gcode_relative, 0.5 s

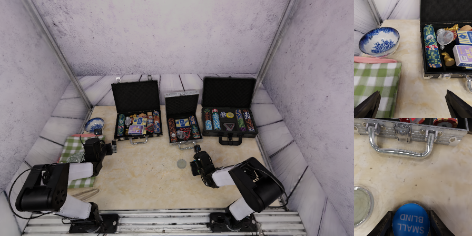R 289 -171 14, 66 18 -73, 27 -96 0, 48. L 379 339 89, 86 14 -48, 13 -99 -5, 89. Camera -133 -58 884, 65 0 -76, -1 -100 0

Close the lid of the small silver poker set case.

T1 G91 G1 X0.7 Y-0.7 Z-0.3 A-0.3 B0.2 C-0.2 S60.4
